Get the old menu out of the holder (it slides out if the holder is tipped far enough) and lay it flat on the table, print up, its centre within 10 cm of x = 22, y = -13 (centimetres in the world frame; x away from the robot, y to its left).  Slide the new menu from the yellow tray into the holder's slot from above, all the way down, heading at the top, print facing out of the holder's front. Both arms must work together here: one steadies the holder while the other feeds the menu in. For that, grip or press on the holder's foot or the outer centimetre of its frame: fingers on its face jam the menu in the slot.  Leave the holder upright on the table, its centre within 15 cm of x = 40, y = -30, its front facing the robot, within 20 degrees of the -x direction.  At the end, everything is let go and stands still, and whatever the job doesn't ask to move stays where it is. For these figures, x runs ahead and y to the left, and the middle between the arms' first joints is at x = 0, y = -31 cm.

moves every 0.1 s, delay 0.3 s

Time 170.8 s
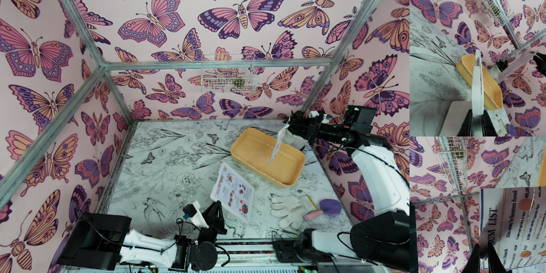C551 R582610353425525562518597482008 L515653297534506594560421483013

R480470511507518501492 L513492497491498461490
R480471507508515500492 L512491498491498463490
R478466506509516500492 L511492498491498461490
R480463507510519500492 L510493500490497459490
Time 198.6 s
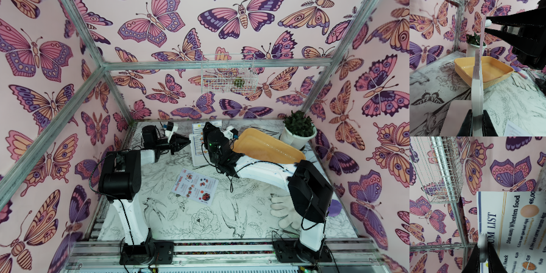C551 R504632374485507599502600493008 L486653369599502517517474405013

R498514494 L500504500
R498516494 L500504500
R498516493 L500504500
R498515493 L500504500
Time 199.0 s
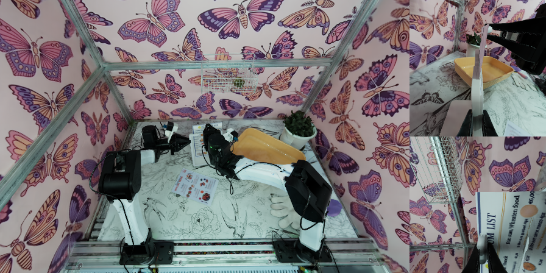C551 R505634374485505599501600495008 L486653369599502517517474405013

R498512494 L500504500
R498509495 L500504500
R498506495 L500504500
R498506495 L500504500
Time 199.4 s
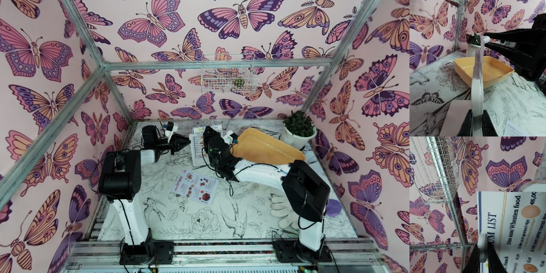C551 R505637373485506599501600494008 L486653369599502517517474405013

R498505495 L501504500
R499503497 L500504500
L500504500
L500504500
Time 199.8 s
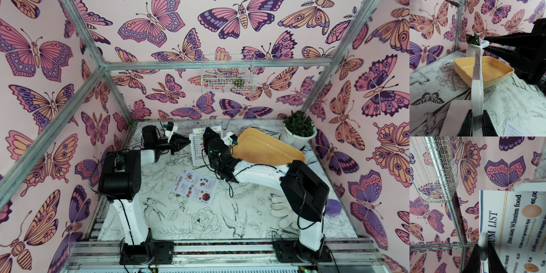C551 R504639372485506599501600495008 L486653369599502517517474405013

L500504500
L500504500
R500501500500500499515 L500504500
R500500500500500499515 L500504500
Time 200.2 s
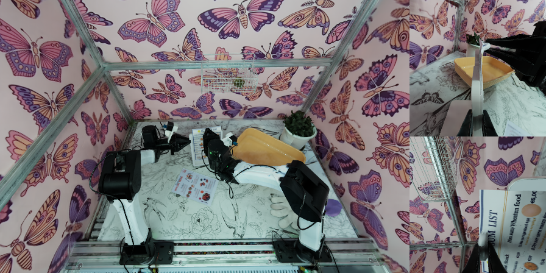C551 R504639372485505599501600495008 L486653369599502517517474405013

R500500500500500499512 L500504500
L500504500
L500504500
L500504500
R501497492 L500504500
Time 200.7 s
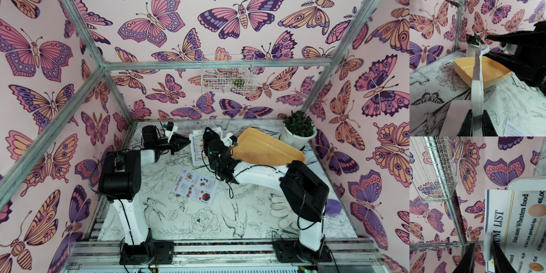C551 R504639372485506599501600495022 L486653369599502517517474405013

R502494486 L500504500
R503490482 L500504500
R503483486 L500504500
R506475488502500503500 L500504500
R507475490502501503500 L500504500
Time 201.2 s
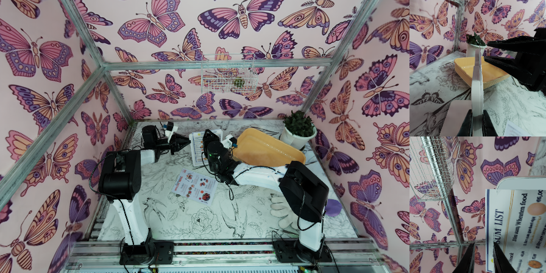C551 R504642370485508599503600493022 L486653369599502517517474405013

R506479489 L500504500
R504481489 L500504500
R504483488 L501504500
R506483489 L500504500
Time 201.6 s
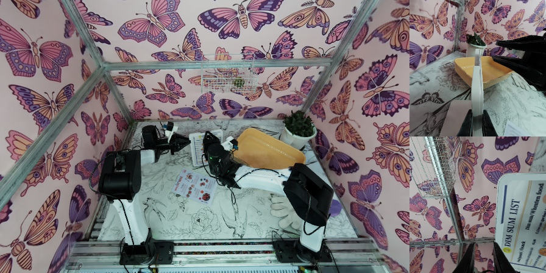C551 R504640366485507599503600493022 L486653369599502517517474405013

R506482490 L500504500
R505483493 L500504500
R504485495 L500504500
R504487497 L500504500
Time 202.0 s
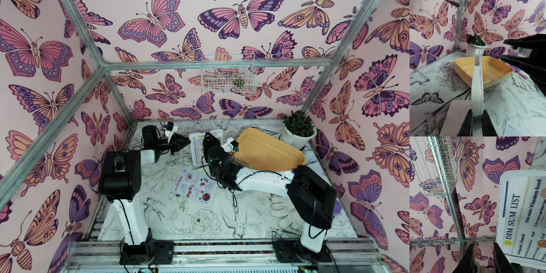C551 R504639364485507599503600493022 L486653369599502517517474405013

R504487497 L500504500
R503488497 L500504500
R502492498 L500504500
L500504500
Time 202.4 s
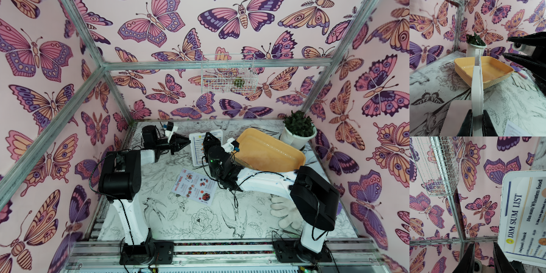C551 R505637363485507599503600494022 L486653369599502517517474405013

R500502500 L500504500
R500502500 L500504500
R500502501 L500504500
L500504500
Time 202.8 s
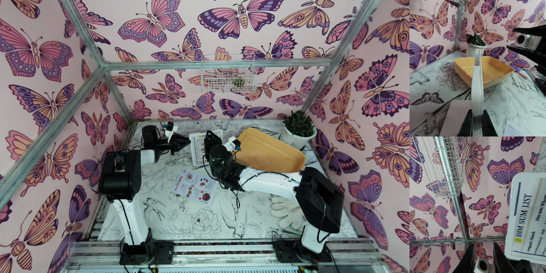C551 R506634362485505599501600495022 L486653369599502517517474405013

L500504500
L500504500
L500504500
L501504500
L500504500
L500504500
L500504500
L500504500
L500504500
L500504500
R511498498 L500504500498500500533
R523495496 L500504500498500500533
R533490494 L500503500499500500525
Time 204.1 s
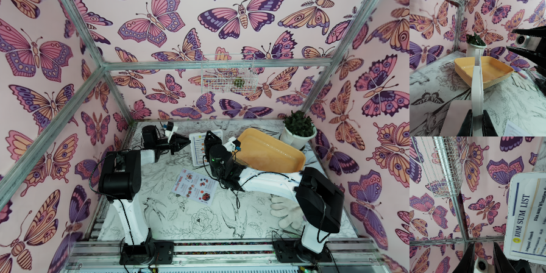C551 R506635362485506599501600494022 L486653369599502517517474405013

R539479496 L500496504504500500500
R538476496502500503500 L491494504506500500500
R536481495 L481493502506500500500
R532487495 L476490501505497500500
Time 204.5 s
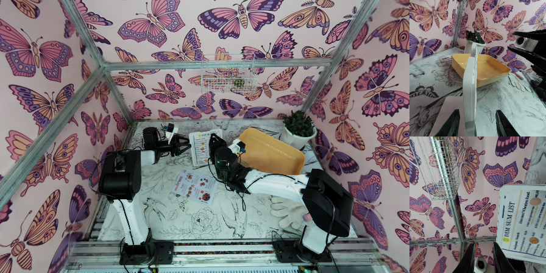C551 R512636360485508599503600492022 L486656367599503516517466407045

R528492495 L474488501505494501500
R523494496 L480485499506493501500
R514496498 L489484497506495501500
R511497498 L491482499507495501500
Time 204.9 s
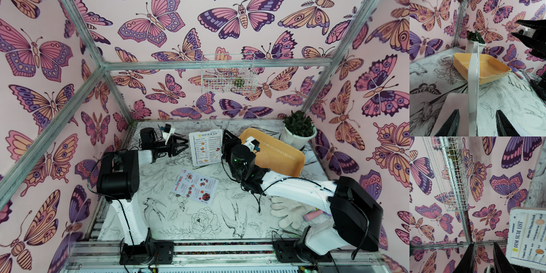C551 R523630359486506599500600494022 L483657367599503517517466408045

R510498498 L490481502507495501500
R512498498 L489481502507494502500
R512495498 L489481503508494502500
R511495498 L490481503508494502500
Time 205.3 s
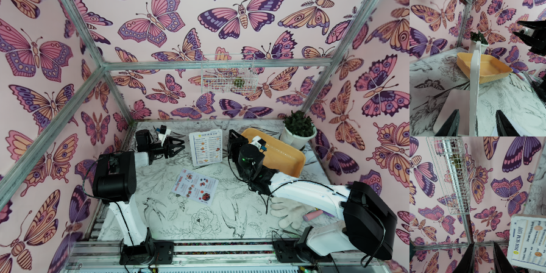C551 R529629358485506599500600494022 L478657366598503522521464409045

R511496498 L491483503507494502500
R511497498 L490484503506494502500
R509497499 L492483503507494502500
R506497499 L494484504507495502500
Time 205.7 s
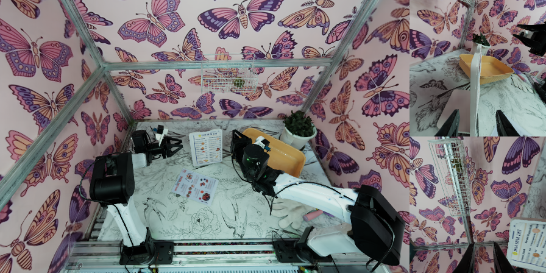C551 R533628357485506599500600494022 L476655366597502525524465409045

R503498500 L496486504507496502500
R502499500 L496486504507497502500
R503499500 L496486504507497502500
R503499500 L496486504506497502500
